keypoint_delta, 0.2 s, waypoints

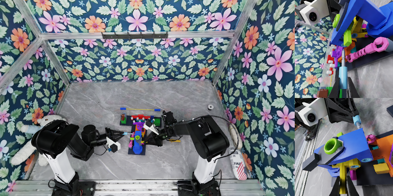R -20 830 344, -88 43 -20, 6 51 86, 10. L -159 822 387, 89 25 38, -3 87 -49, 13. Camera 883, -1 78 62, 100 1 0

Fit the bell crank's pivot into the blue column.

R493500501501504511499493493 L500500500500488506499510494
